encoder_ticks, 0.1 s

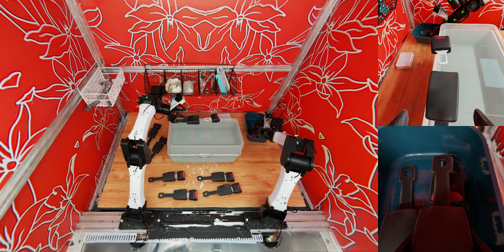R joints -16 120 76 0 -6 -6, 530 -440 58, 72 -9 -68, -13 -99 0, 50. L joints -8 130 139 -72 61 62, 469 90 283, 10 -90 -43, -100 -9 -3, 69. Camera -129 66 887, 65 0 -76, 0 -100 0
1870,3418,2918,2049,1975,1980,50,1954,3531,3633,1234,2744,2753,69

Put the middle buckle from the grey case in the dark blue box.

1869,3430,2912,2090,1973,1979,7,1954,3531,3633,1234,2744,2753,70
